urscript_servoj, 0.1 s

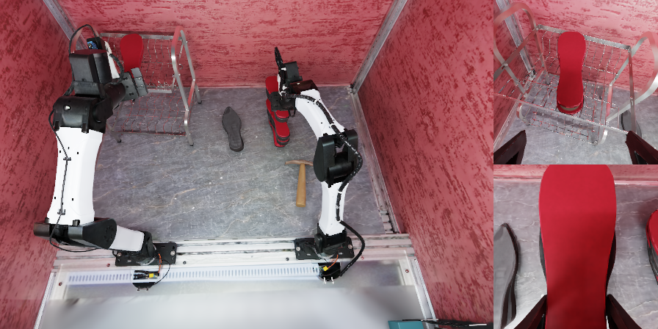R joints 13 121 110 -47 0 8, 525 -186 154, 52 10 -85, 10 -99 -6, 57. L joints -7 84 109 -56 -11 -12, 397 292 418, 85 9 -51, 16 -98 8, 94. Camera -148 -24 955, 46 -2 -89, -4 -100 1
servoj([0.2256, 2.1200, 1.9255, -0.8220, 0.0070, 0.1474]) # right
rq_move(103) # right
servoj([-0.1261, 1.4641, 1.8994, -0.9765, -0.1835, -0.2063]) # left
rq_move(2) # left

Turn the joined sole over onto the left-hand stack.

servoj([0.2203, 2.1472, 1.8357, -0.8143, 0.0318, 0.1033]) # right
rq_move(180) # right
servoj([-0.0830, 1.6137, 2.0586, -1.0511, -0.1806, -0.1172]) # left
rq_move(0) # left
